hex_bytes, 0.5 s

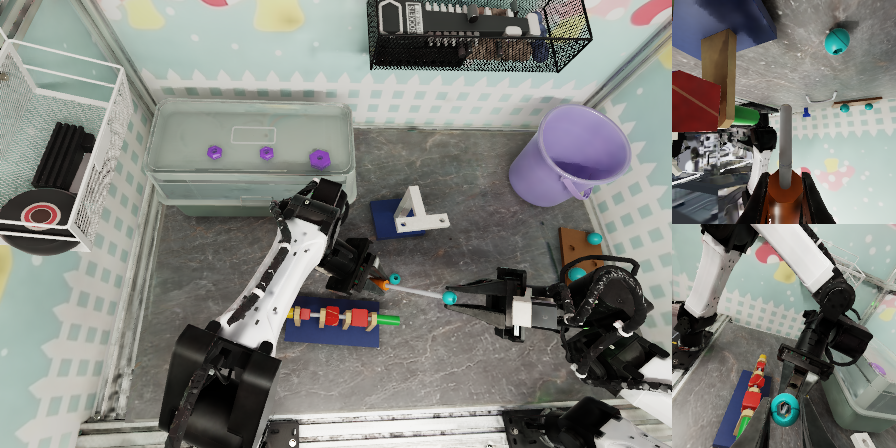R 212 488 98, -99 7 8, 5 -34 94, 20. L 122 603 144, 76 58 -28, 39 -8 92, 18. Camera 750, 6 91 40, 100 -7 0

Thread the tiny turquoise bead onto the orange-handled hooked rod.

7008048D67FD8067F4FFF7FF7FD806800800800FFF
